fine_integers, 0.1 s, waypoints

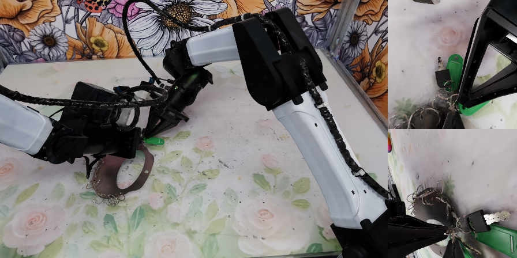R 345 50 28, -39 68 -62, 40 -49 -78, 1. L 323 79 25, 59 -40 -70, -42 -89 16, 2. Camera -137 -39 512, 71 -3 -71, -6 -100 -2
34473,5011,2765,-21442,-6929,2247,141,32344,7908,2536,25941,-4882,10230,216

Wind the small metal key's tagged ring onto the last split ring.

34618,4836,2304,-21581,-6976,2203,0,32884,7629,2553,24357,-4248,13058,124
